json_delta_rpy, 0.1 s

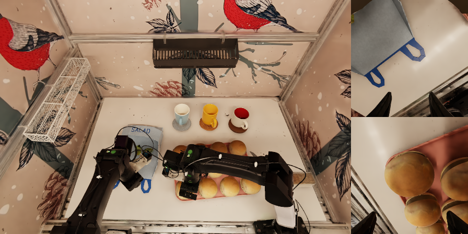R 182 25 100, -1 -6 -100, 93 -36 1, 92. L 217 263 125, 5 -7 -100, -76 -65 0, 52. Camera -74 108 897, 61 -5 -79, -10 -99 -1

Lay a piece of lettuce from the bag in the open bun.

{"right": {"position": {"x": -0.1, "y": -0.4, "z": 0.3}}}
